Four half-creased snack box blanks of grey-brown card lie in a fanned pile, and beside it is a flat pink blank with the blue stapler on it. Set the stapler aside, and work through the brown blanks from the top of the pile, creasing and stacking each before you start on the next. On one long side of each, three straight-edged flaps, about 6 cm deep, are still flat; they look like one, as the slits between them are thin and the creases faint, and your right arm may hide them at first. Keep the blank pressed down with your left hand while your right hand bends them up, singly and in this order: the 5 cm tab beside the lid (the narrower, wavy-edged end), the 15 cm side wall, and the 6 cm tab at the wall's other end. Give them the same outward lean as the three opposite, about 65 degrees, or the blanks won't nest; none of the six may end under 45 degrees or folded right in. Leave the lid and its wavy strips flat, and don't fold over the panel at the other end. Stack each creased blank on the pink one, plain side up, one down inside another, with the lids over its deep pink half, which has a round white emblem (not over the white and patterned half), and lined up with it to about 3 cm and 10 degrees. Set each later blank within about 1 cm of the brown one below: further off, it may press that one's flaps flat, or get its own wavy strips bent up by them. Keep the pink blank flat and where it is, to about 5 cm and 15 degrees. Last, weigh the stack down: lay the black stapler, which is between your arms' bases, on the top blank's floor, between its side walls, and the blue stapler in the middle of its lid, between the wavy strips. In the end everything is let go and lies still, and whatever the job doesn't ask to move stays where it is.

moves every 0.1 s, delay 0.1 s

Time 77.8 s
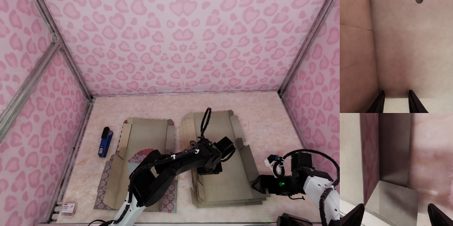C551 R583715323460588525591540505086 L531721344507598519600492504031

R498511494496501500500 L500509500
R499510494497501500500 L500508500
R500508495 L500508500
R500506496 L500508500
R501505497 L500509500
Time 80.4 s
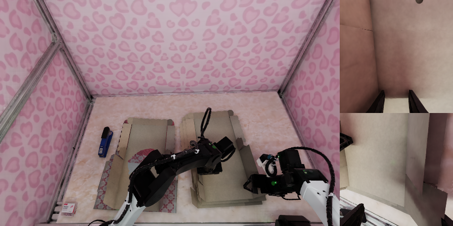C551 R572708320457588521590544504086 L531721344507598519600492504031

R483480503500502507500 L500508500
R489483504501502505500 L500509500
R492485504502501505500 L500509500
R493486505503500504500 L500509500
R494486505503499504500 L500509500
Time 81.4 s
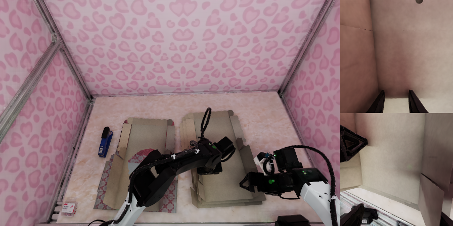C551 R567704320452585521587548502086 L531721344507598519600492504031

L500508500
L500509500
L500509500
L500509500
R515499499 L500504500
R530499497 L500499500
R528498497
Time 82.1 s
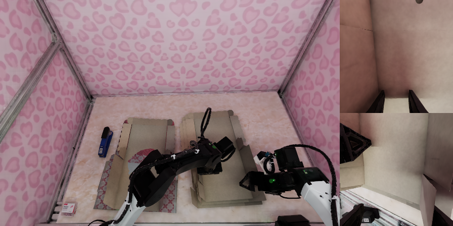C551 R569702320451584523587550502086 L531720344507598519600492504031

R523498497500495500500 L500498500
R518497498500492500500 L500496500
R516497515500494500500 L500494500
R509499527501494499500 L500492500
R501500530501494499500 L500491500
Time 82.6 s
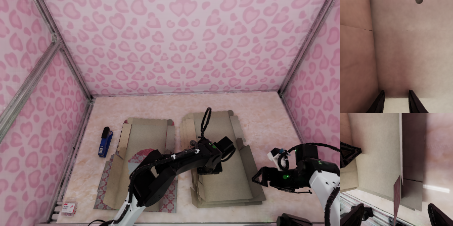C551 R579701324452585523587549499086 L531720344507598519600492504031

R501500537502497498490 L502478500
R503499541503499497490 L503465500
R505500540502500497494 L503461500
R506502538501501497493 L502455498
R506503535500502496493 L500452496
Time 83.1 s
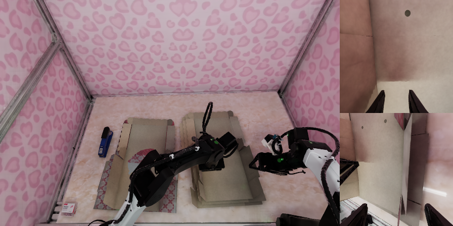C551 R579701339451585520587549504075 L532713346507598519600492504031

R506503536500501496500 L500446496
R507504526500501496500 L498458495
R508505527500502495493 L487468501499500498500
R507505529499502495493 L477476508498500494500
R507504534499501495500 L475471514499500490500
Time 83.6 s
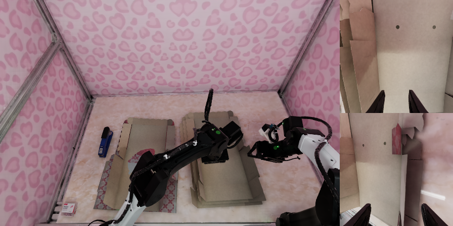C551 R579700350451585521587549504067 L534699347509597521599490504031

R507505526500501495500 L482465514501501487500
R504510512499501496488 L492458513504503483507
R500513502499501496488 L497461508504504482507
R499515500498501496493 L499466505504505483500
R499517498498501497500 L500469506504504484500
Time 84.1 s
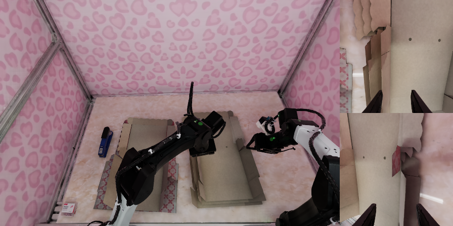C551 R578700360453585523588548505053 L524695354517597520598481509038

R501519496497502497500 L501470507504504486500
R501521494496502497486 L505473503504504485506
R501521494496501497486 L507475499504504484506
R501522494497501497492 L507476497504504484500
R501523494497501496500 L509474499505503483500
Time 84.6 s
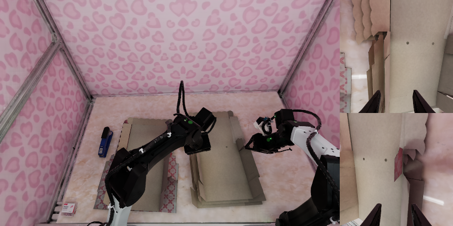C551 R577702361453585523588548505039 L522693356525595520596473509043

R501522494497501496500 L511473501506503482500
R502519495497501496500 L510473500506503485500
R504516495497502497500 L510473500505503488500
R505515495497502497500 L510473501505503490500
R505514494497501497500 L508475500504503491500
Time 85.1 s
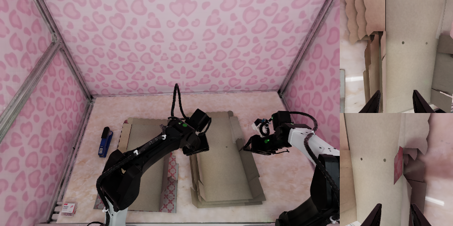C551 R575705360453585523588547505038 L522693356534591522593463508043

R505514494497501497500 L507475499504503492500
R505514494497501497500 L505478499503502493500
R504512494497501497500 L503486499502502495500
R503510494497500498500 L502496500
R500508494497500500500 L501502500
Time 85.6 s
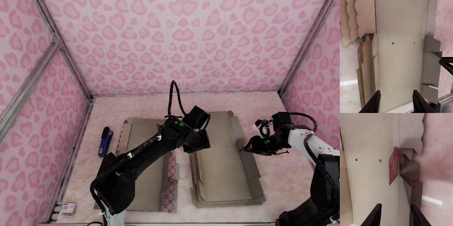C551 R577707361456586524589545504038 L524686356542587524589455505043

R498506494497500501500 L500505499
R498505494497499501500 L500504500
R497503494497499501500 L500504500
R497499497 L500503500
R498494501 L500503500
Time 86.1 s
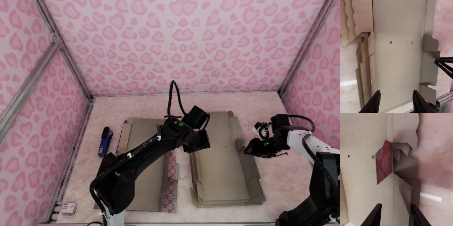C551 R577710358456588520590544502038 L524686356543587524589455505043

R500493503 L500503500
R500493504 L500503500
R500493504 L500503500
R501494504 L500503500
R501494504 L500503500
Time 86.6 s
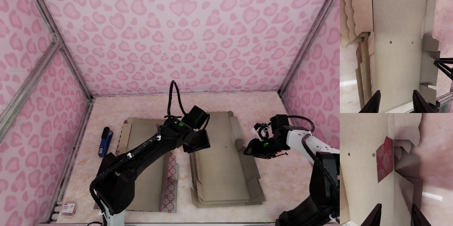C551 R577710358456588519589545502038 L524686356543587524589455505043

R501494504 L500503500
R501494504 L500503500
R501495504 L500502500
R501497503 L500503500
R500498502
hold
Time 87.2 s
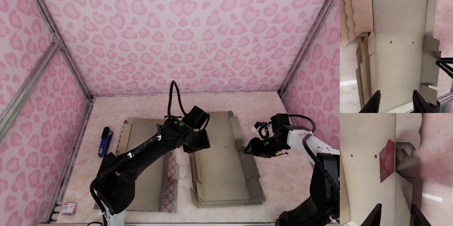C551 R577708359456587521589545503038 L524687356542587524589455505043

hold
hold
hold
R502501501500500500461 L497501501
R503501501500500500461 L494502502502500499500
R502500501500500500485 L491504502
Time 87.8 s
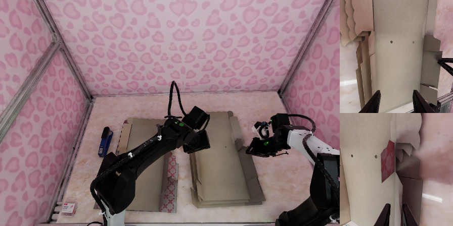C551 R577708359456587521589545503008 L524688356542588523590456505043

R502498500 L489501503503500498500
R504493500 L492495505504500497500
R506487500 L496492505505500496500
R513488500 L502491504505501496500
R518490499 L504492503505501496500
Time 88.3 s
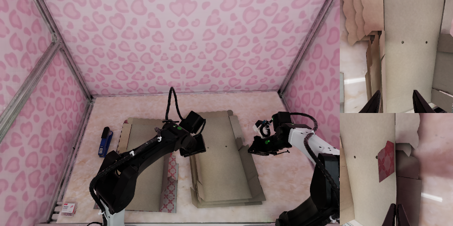C551 R577706359455587521589545502001 L520695356540589522591458506043

R521498498 L507492504505500496500
R520504497 L509494504505500496500
R512510497 L513502505505500496500
R505514498499497500499 L515508505504500496500
R500514498498497501499 L514510504503500497500
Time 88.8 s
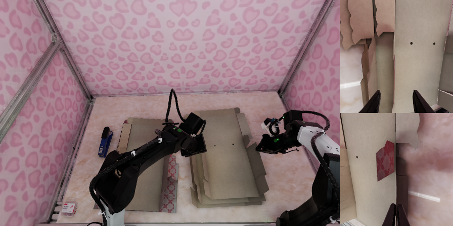C551 R585703360456587524590544502001 L522697357542587525589455504043

R499514498498497501499 L512512503
R499513498498498501499 L510511502501498499500
R499512497 L509510501
R500512497 L508509501
R500512497 L505507500
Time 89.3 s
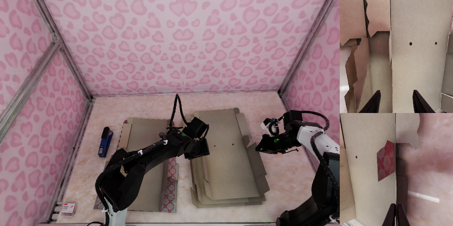C551 R585704360456587523589545503001 L526703357543587525589455503043

R500511497 L504505500500499500500
R499509496 L503505499499499500500
R499505496 L503506498499499501500
R499502497 L502506498499499501500
L502503498
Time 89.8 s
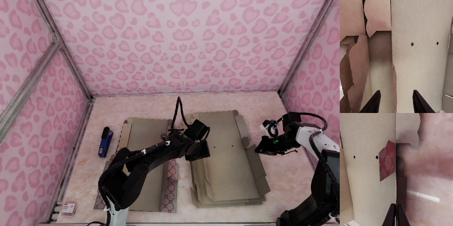C551 R585706360455587522589545503001 L526706356542587524590456504043

L502501499
hold
hold
L499501500500498500460
L496503500500498500460
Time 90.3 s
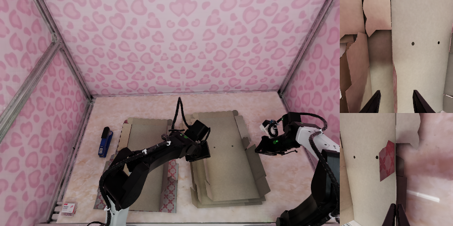C551 R585707359455587522589545503001 L526707356542587524590456504032

L494504499500499500478
L495502500
L498500500
hold
hold
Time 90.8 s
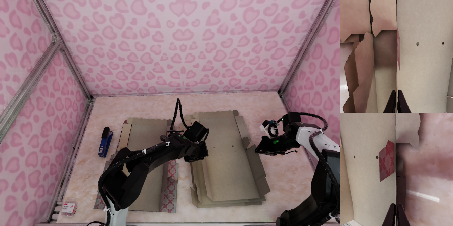C551 R585707359455587522589545503001 L524708356541588524590457504001

hold
R499482489494500501499 L494484491496499502499
R498464478489500502499 L488469484492499506499
R501446483492500501499 L491449486493499505499
R504435491498500499499 L496433491497500502499
R494438500504500497499 L487430496501500498499
